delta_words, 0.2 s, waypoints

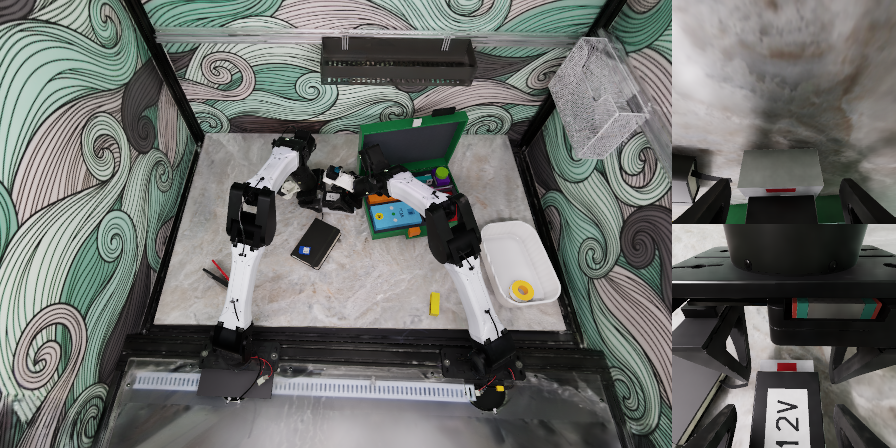R -18 905 623, -79 61 9, 11 0 99, 67. L -58 926 632, 38 93 -3, 13 -2 99, 74. Camera 956, -1 86 51, 100 1 0

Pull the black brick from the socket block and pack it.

R left 2 up 2 away 2 tipaway 0 close 1 L down 10 near 2 tipnear 2 open 1
